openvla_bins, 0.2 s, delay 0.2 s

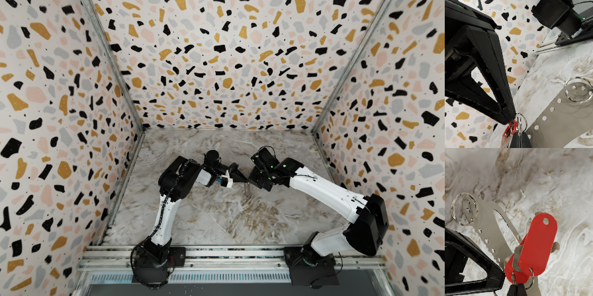R 139 147 812, -25 30 92, 84 54 5, 2. L 108 149 835, 89 36 -28, -28 92 29, 2. Camera 874, 3 -64 -76

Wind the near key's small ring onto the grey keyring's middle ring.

128 127 127 131 127 129 0 128 126 128 128 128 128 0
